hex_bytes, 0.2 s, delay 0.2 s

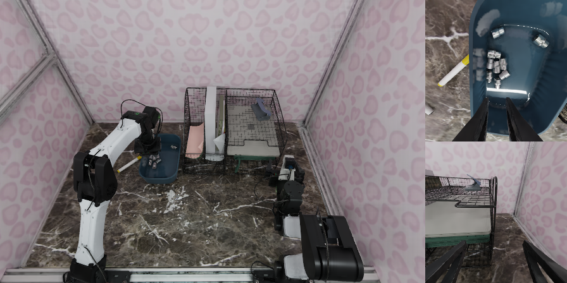R 278 717 498, 15 4 99, 99 -5 -15, 88. L -258 790 588, -4 99 13, 99 2 14, 29. Camera 879, 1 76 65, 100 -1 0

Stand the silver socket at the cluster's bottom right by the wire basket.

80080080080080080000080080080080B8047F8AEA
